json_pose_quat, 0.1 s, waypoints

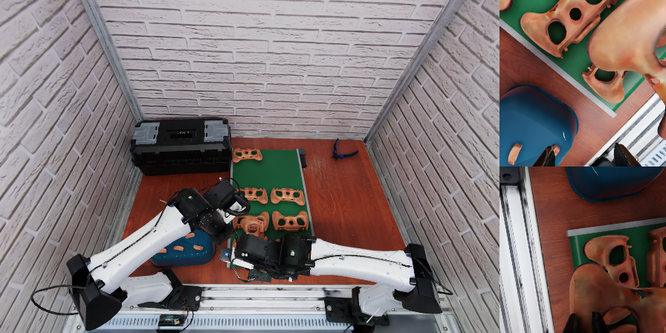R 91 55 167, 22 35 -91, 98 -6 21, 12. L 168 146 186, 16 -19 -97, -70 -71 3, 42. Camera -110 72 900, 60 1 -80, 6 -100 4
{"right": {"position": [0.091, 0.055, 0.167], "rotation": [0.051, -0.698, -0.684, -0.205], "gripper": 0.012}, "left": {"position": [0.168, 0.146, 0.186], "rotation": [0.060, 0.919, -0.373, 0.112], "gripper": 0.042}}

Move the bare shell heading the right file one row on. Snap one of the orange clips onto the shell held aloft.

{"right": {"position": [0.101, 0.051, 0.167], "rotation": [0.052, -0.696, -0.686, -0.205], "gripper": 0.000}, "left": {"position": [0.153, 0.198, 0.156], "rotation": [0.036, 0.963, -0.238, 0.124], "gripper": 0.041}}
